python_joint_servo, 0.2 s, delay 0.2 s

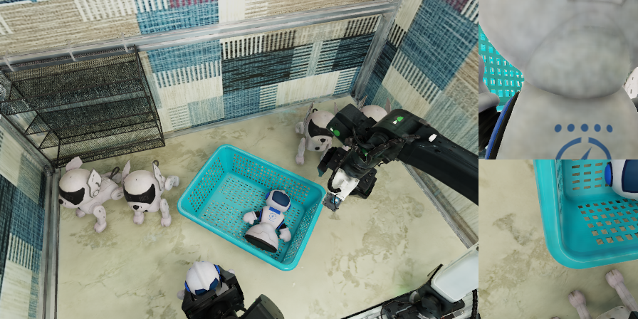R joints 23 95 91 -75 0 -105, 313 -178 175, 16 7 -99, 79 59 17, 85. L joints -67 51 27 -40 -60 115, 203 203 127, 87 14 -47, -20 98 -7, 74. Camera 35 182 823, 54 -19 -82, -32 -95 1
right.servo_j([0.395, 1.653, 1.589, -1.316, 0.007, -1.827])
right.gripper.move(0.085)
left.servo_j([-1.161, 0.895, 0.473, -0.690, -1.043, 2.004])
left.gripper.move(0.074)

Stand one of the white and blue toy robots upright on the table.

right.gripper.move(0.086)
left.servo_j([-1.170, 0.930, 0.415, -0.594, -1.137, 2.015])
left.gripper.move(0.033)
